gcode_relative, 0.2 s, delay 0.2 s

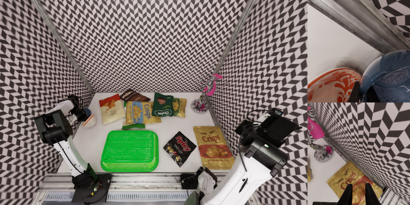R 171 -483 345, 56 -58 -59, -72 -70 0, 18. L 405 504 39, 10 10 -99, 80 58 14, 10. Camera -45 -55 793, 64 1 -77, 0 -100 -1

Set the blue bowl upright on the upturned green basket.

T1 G91 G1 X0.0 Y0.0 Z0.0 A0.0 B0.0 C0.0 S18.8
T2 G91 G1 X3.7 Y-14.2 Z38.2 A0.4 B-0.9 C0.6 S3.0
